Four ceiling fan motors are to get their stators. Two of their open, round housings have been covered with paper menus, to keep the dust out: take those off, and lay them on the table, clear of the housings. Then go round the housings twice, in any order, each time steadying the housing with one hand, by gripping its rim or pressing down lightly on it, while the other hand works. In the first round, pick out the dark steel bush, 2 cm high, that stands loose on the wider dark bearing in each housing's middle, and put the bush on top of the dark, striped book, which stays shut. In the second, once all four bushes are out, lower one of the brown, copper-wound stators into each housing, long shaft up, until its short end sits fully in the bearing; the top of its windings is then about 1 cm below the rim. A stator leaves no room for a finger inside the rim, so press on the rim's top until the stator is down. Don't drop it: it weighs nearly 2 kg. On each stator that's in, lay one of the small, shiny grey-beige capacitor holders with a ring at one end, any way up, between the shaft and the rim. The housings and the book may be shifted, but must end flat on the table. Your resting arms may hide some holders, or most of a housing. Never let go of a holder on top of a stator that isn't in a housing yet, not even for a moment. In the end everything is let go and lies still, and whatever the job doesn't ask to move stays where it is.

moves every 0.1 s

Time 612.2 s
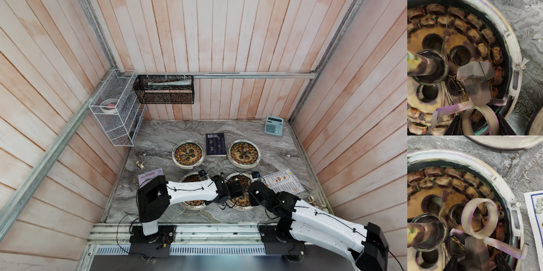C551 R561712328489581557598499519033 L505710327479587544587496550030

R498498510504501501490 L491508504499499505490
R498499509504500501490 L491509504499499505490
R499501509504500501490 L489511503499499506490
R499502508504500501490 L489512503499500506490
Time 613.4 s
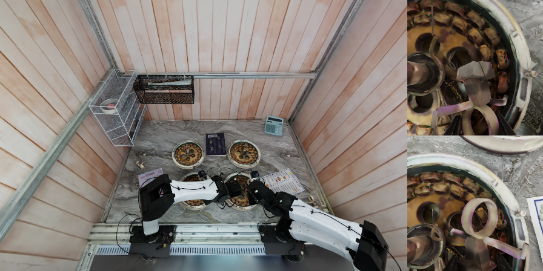C551 R561714330489580559598499519033 L504715329477587543586498550030

R500498502 L493499500500500504490
R501498501 L496498500
R501498501 L498498501
R501498501 L499498501
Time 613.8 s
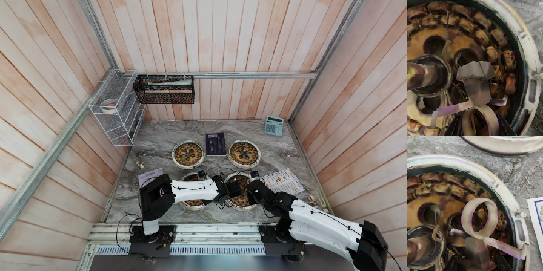C551 R561714331489580559598499519033 L502715328475587542586501550030

L501498502
L501499502
L502499501
L502499501
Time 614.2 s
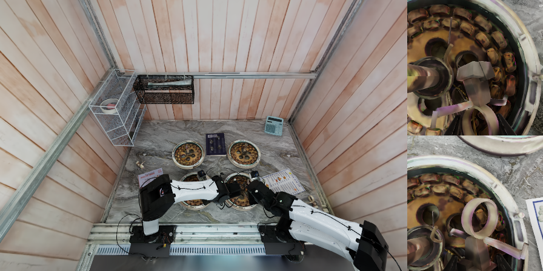C551 R561714331490580560598499519033 L502714329474587543587501550030

L502499501
L502499500
L502500500
L502500500
L502500500
L502499500
L502499500
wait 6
R500500500500500500516 L501500500500500500516
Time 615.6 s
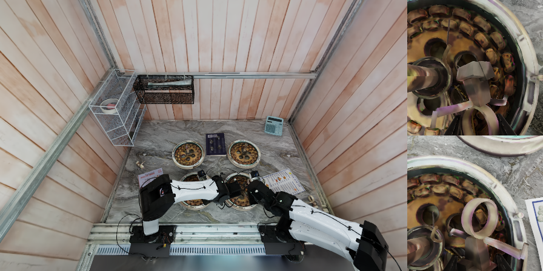C551 R561713331490580560598499519033 L502714329475587543586500550030

R500500500500500500516 L500500500500500500516
R500500500500500500515 L500500500500500500515
hold
hold
